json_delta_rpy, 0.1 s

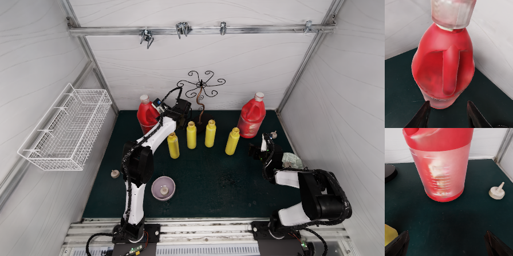R 389 -311 99, 91 -3 -40, -6 -100 -4, 94. L 505 222 224, 64 63 -44, 74 -66 12, 46. Camera -134 61 880, 64 -1 -76, -2 -100 0

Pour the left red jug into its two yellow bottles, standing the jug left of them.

{"left": {"position": {"x": 7.9, "y": 5.8, "z": -4.0}, "grip": 0.49}}
